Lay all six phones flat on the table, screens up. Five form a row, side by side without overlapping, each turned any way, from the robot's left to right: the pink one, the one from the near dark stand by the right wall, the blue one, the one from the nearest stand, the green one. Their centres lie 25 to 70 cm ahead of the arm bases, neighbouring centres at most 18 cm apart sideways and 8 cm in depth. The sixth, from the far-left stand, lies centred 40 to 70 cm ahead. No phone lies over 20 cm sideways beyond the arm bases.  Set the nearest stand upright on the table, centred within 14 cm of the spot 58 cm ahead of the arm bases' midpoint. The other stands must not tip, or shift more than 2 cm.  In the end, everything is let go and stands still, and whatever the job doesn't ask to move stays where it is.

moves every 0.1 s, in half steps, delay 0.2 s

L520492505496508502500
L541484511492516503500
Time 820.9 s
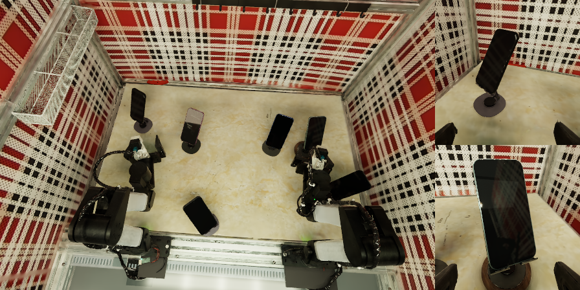C565 R593704339527520594596494474095 L427698349482510598598494519094

L566476519488524505500
L586470528486532505500
L574484525484528507500
L576498521478532508500
L582502518475534510500
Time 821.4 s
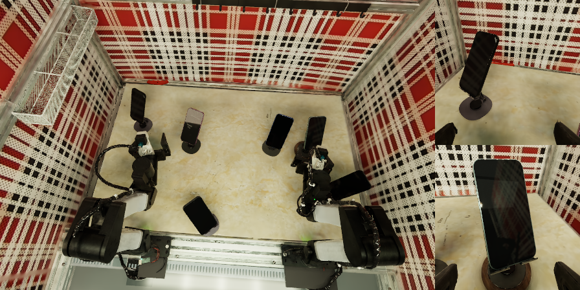C565 R593704339527520594596494474095 L436695352491514599599495510094

L575494517480532507500
L583484516480536507500
L581486512479536510500
L571484511480532507500
L567480507482530507500
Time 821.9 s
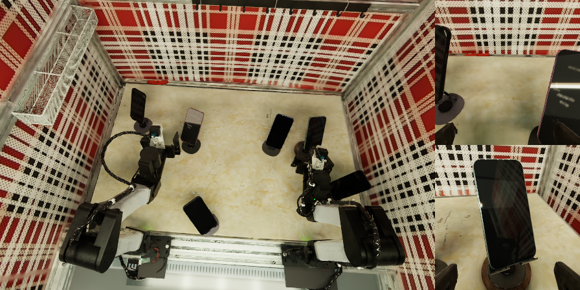C565 R593704339527520594596494474095 L449695355508528596600499492094

L558484504482528507500
L558482502484528507500
L552480502488524505500
L540484499492518505500
L534486500492516505500
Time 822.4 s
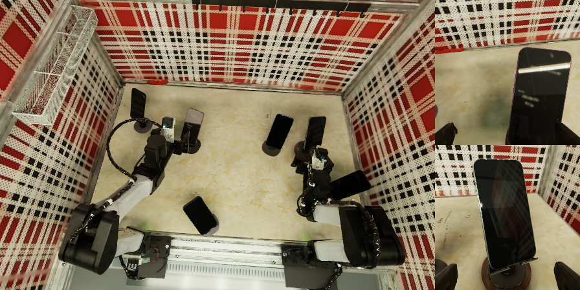C565 R593704339527520594596494474095 L460694357522540589597500476094

L530486502494516504500
L530480506494514502500
L532482506496514502500
L532486506494514502500
L532488504494516502500
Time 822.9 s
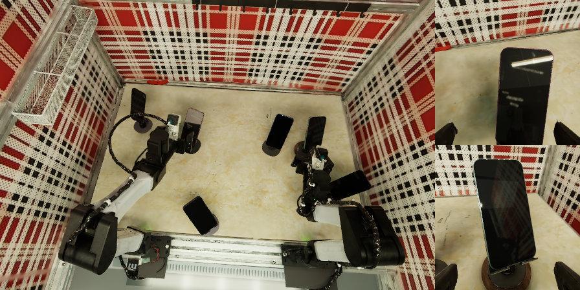C565 R593704339527520594596494474095 L464693357528545585595500469094

L524488504496512502500
L520486505500510502500
L516486503502508500500
L514486505502506500500
L515484507504506500500
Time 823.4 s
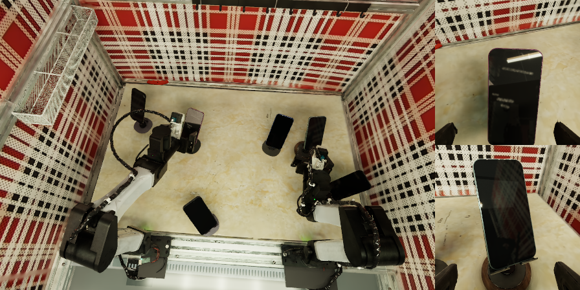C565 R593704339527520594596494474095 L467693356531549581594500465094

L513482507504506500500
L512484505504504500500
L508488503
L504496502
hold
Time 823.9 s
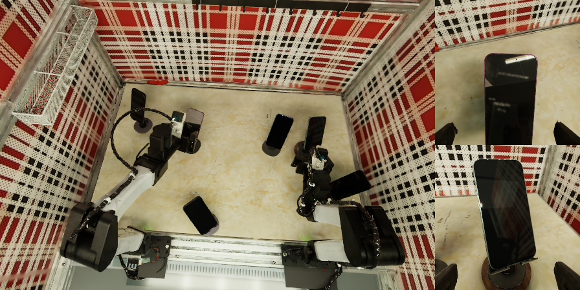C565 R593704339527520594596494474095 L468692357533548581593500463094

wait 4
L507510518
L516520533500502500500
L514518529
L516512531
L518500531508502495500
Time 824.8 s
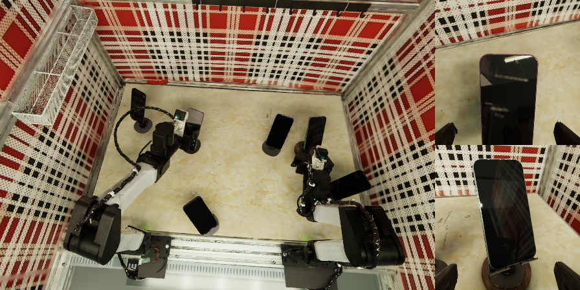C565 R593704339527520594596494474095 L470695360533551580592500462094

L521496537508504495500
L520498533508504495500
L516496525508502495500
L514494521508502495500
L511492519508502495500
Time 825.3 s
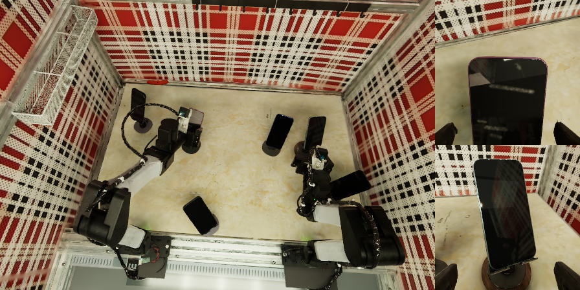C565 R593704339527520594596494474095 L472699364534552579592499461094

L513492519508502495500
L511492519506500498500
L511494519506500498500
L509494513506500498500
L507494508506500498500
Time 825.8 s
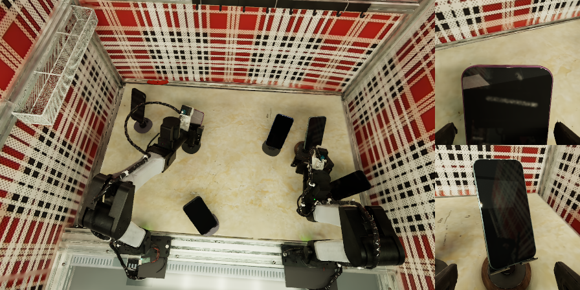C565 R593704339527520594596494474095 L474700368535551579592499460094

L504492506
L504492504
L504492504
L504492504
L504494504
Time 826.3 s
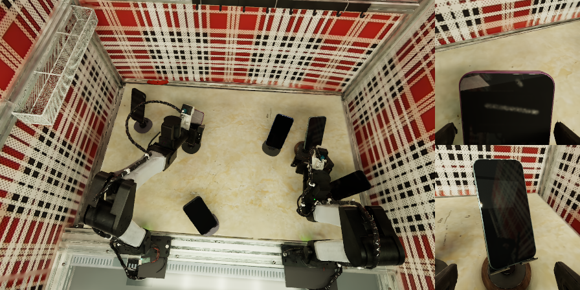C565 R593704339527520594596494474095 L474700369535550579592499460094

hold
hold
hold
hold
hold
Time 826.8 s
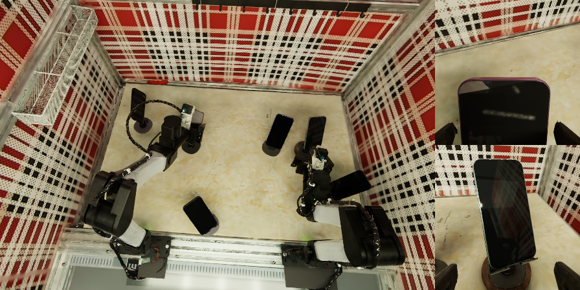C565 R593704339527520594596494474095 L475699370536548580592499460094

L498502498
L498502498498498500460
L498504498498500500460
L498502498498500500471
L498504498498500500477
L498502498498500500477
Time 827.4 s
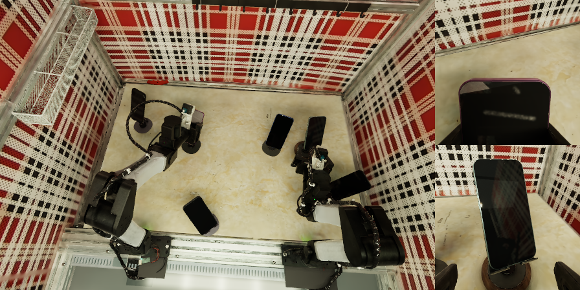C565 R593704339527520594596494474095 L475699370535548580592499460071

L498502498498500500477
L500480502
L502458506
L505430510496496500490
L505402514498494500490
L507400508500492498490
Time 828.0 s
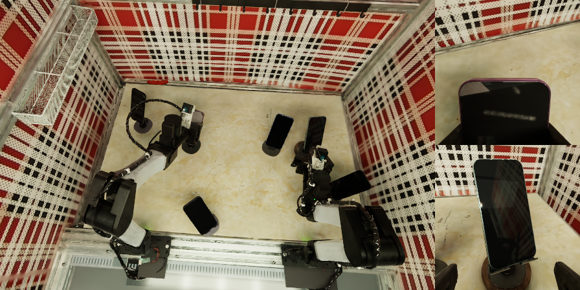C565 R593704339527520594596494474095 L475699370535550579592499460071

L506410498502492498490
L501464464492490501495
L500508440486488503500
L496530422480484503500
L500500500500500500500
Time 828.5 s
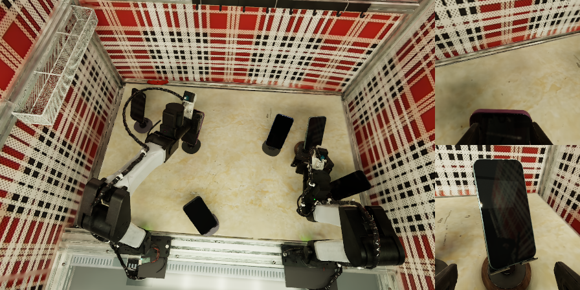C565 R593704339527520594596494474095 L478686371534551579593498462048

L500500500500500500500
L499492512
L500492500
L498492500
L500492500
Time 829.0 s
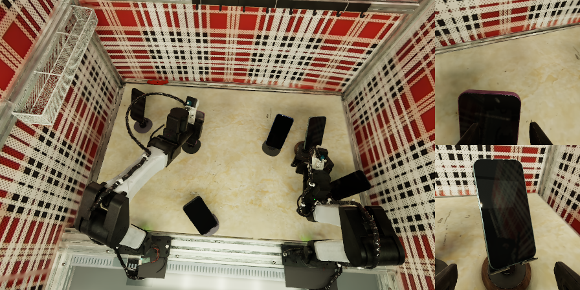C565 R593704339527520594596494474095 L479689366532555577593497464048

L487500491504502500540
L477506484506502500540
L468516476508504499529
L464512476512504499508
L472504494518506497500
L482502507522508496500
